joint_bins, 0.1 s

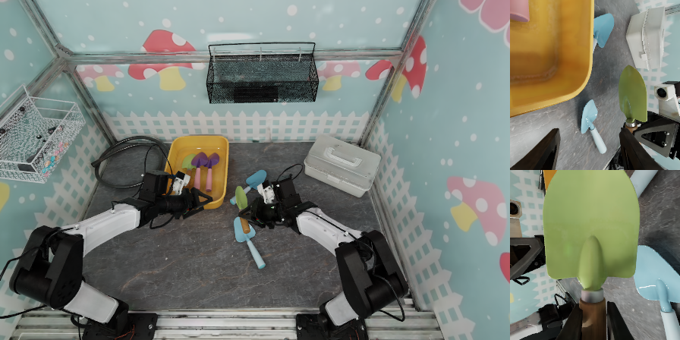R joints 25 88 49 -9 -40 48, 299 -49 124, 21 80 -56, -2 -57 -82, 22. L joints -18 90 50 -5 38 -45, 344 88 120, 35 -76 -56, 2 -59 81, 57. Camera -118 -86 887, 62 0 -78, 1 -100 0

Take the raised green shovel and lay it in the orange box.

129 133 124 156 123 146 0 126 125 116 153 135 110 159
